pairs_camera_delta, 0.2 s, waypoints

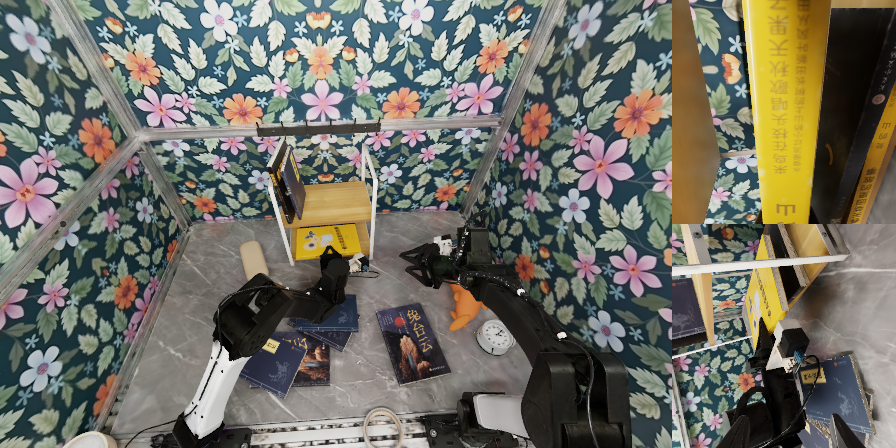R 194 105 762, -68 -1 73, 42 82 40, 46. L -21 87 918, -10 -61 79, 4 79 61, 12. Camera 821, -2 -70 -71

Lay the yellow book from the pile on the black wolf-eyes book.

R: grip=-1 | L: position x=-3 y=-19 z=+29 rotation rx=-0.7 ry=+0.2 rz=+2.1 grip=-12
